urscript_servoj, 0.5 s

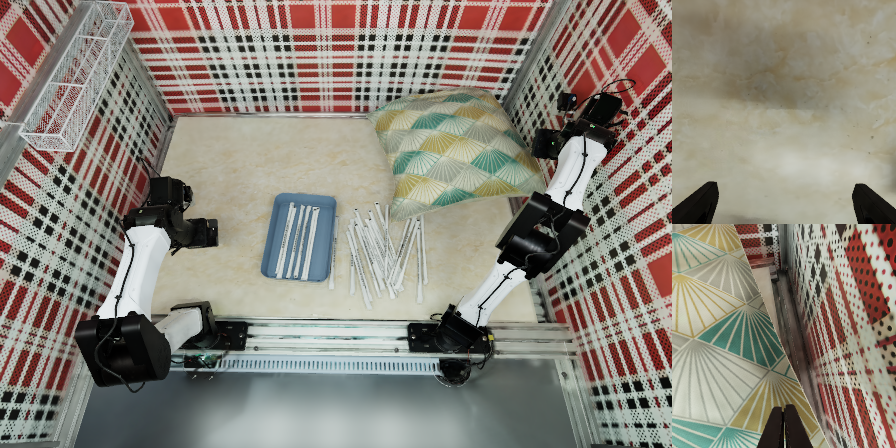R joints -34 108 105 -49 -18 -20, 439 -543 225, 65 -8 -76, -14 -99 -1, 0. L joints 8 60 47 -58 0 0, 217 334 121, 31 6 -95, 13 -99 -2, 86. Camera -186 -32 944, 48 1 -88, 1 -100 -1
servoj([-0.5909, 1.8917, 1.8367, -0.8572, -0.3106, -0.3549]) # right
rq_move(255) # right
servoj([0.1348, 1.0404, 0.8180, -1.0197, -0.0063, 0.0012]) # left
rq_move(2) # left

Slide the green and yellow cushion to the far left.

servoj([-0.5630, 2.0380, 2.0118, -0.9359, -0.2751, -0.3555]) # right
servoj([0.1513, 1.0241, 0.8159, -0.9943, 0.0341, 0.0533]) # left
rq_move(0) # left
